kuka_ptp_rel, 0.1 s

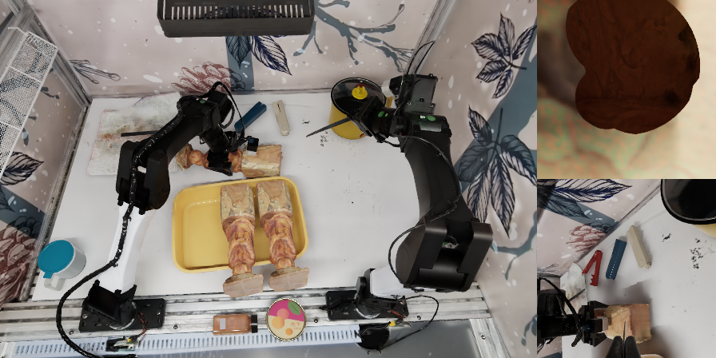R joints -10 84 76 -37 -33 34, 407 -282 259, 68 44 -58, -19 -67 -72, 1. L joints -25 145 127 -69 19 73, 433 42 26, -7 -30 -95, -99 15 3, 76. Camera -129 -45 883, 50 -3 -86, -4 -100 1

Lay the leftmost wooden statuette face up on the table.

R: GRIP(0.0)
L: PTP_REL {A1 0.00, A2 -0.61, A3 -1.20, A4 0.86, A5 -0.28, A6 -0.18}
L: GRIP(90.2)
